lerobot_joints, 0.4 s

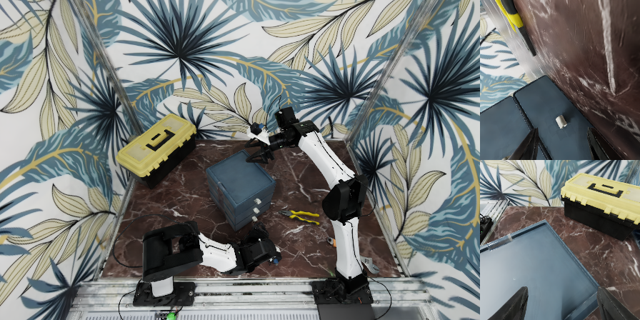R joints 22 128 131 -62 -53 -53, 425 16 271, -3 88 -48, 100 3 -1, 72. L joints -76 101 39 17 -46 75, 213 -21 55, 81 -26 -52, -35 50 -79, 47. Camera -114 62 894, 63 -2 -78, -1 -100 1
{"right_j1.pos": 21.7, "right_j2.pos": 128.0, "right_j3.pos": 131.5, "right_j4.pos": -62.3, "right_j5.pos": -53.3, "right_j6.pos": -53.3, "right_grip.pos": 80, "left_j1.pos": -75.6, "left_j2.pos": 100.5, "left_j3.pos": 38.8, "left_j4.pos": 16.6, "left_j5.pos": -46.5, "left_j6.pos": 74.7, "left_grip.pos": 53}

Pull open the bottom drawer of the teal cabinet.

{"right_j1.pos": 21.6, "right_j2.pos": 127.9, "right_j3.pos": 130.9, "right_j4.pos": -61.9, "right_j5.pos": -53.2, "right_j6.pos": -53.2, "right_grip.pos": 80, "left_j1.pos": -74.8, "left_j2.pos": 104.3, "left_j3.pos": 42.8, "left_j4.pos": 16.7, "left_j5.pos": -49.0, "left_j6.pos": 76.1, "left_grip.pos": 51}
